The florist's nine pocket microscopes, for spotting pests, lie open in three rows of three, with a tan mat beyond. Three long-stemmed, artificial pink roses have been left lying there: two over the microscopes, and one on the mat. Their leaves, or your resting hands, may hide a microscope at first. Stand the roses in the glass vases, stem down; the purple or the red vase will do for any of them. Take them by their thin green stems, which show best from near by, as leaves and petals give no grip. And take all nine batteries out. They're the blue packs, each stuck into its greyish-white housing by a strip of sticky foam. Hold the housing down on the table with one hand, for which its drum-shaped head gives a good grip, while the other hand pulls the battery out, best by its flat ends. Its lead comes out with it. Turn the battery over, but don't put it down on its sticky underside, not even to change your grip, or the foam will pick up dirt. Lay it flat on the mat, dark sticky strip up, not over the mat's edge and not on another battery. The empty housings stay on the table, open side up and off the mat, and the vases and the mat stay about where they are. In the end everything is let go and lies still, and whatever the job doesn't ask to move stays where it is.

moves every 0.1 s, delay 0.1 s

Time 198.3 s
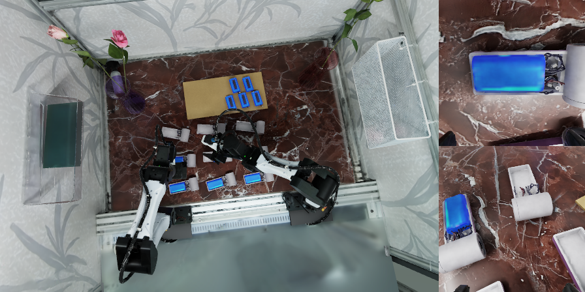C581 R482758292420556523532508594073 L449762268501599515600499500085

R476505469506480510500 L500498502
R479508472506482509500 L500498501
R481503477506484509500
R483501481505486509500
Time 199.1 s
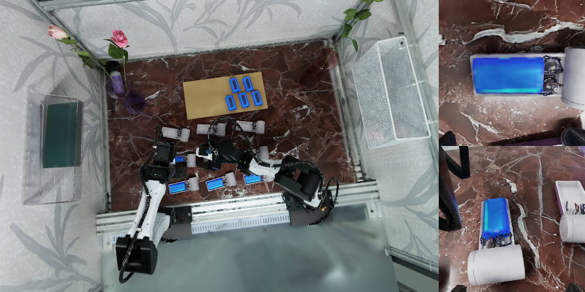C581 R474764282412547508511504599077 L449762268501599516600499500085

R488498486503490506500
R488498487503491506500
R489495489503492506500
R490493492503493505500
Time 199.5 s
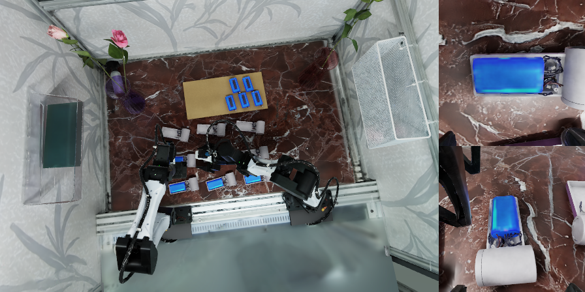C581 R473766280411546504506503600077 L449762268501599516600499500085

R491491494502494505500
R491491494502495505500
R491491495502495505500
R492492495502495504500
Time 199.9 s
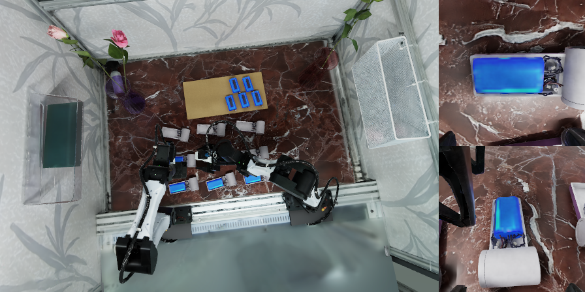C581 R473766279411545503505502600077 L449762268501599516600499500085

R493493495502496503500
R495495496501497502500
R498498497
hold
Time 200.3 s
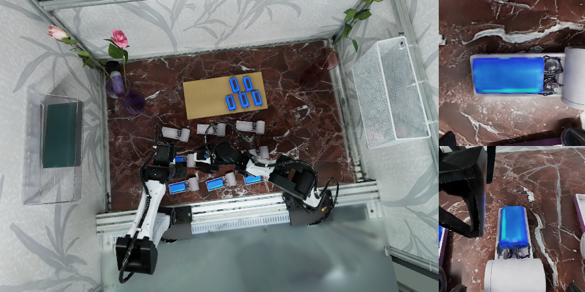C581 R471764278409542501501501600077 L449762268501599516600499500085

hold
hold
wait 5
R497505501 L499506512
R495508501 L498510520
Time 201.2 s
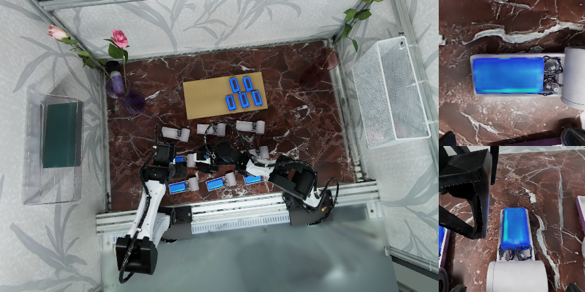C581 R470764278409541500500501600077 L449762269501599516600499500085

R494508501 L498512524
R492506500500501501496 L498514522
R490503500 L498513519
R490502501 L498513516
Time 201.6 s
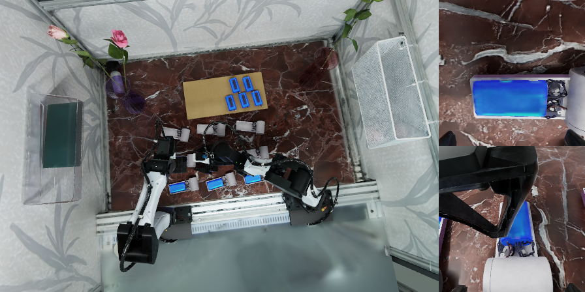C581 R469768278410543499500502600075 L448765274501599515600499500085

R492502502 L498513512
R493501503 L499512508
R494501503 L499511505
R494500502 L499513501
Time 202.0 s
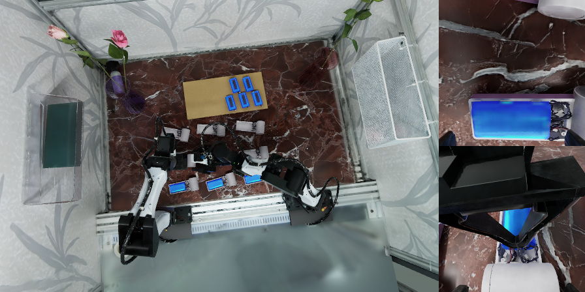C581 R467770277409542499499501600074 L448767278501599517600499500085

R494501502 L498516498
R494501502 L498518495
R495500503 L498517493496501501500
R497499503 L498515492496500501500
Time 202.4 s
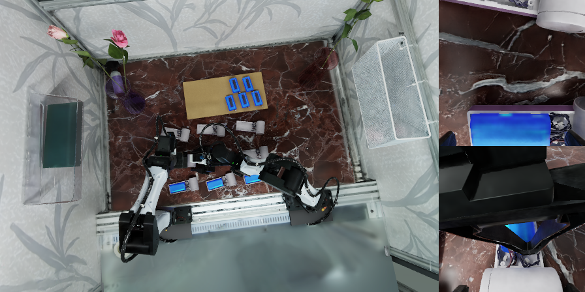C581 R466771277409542499499501600074 L448769279501598519600499500085

R497497503 L498512493497500500500
R498497503 L498511492497500500500
R498498502 L498511491496500500500
R498498502 L498511491496500500500
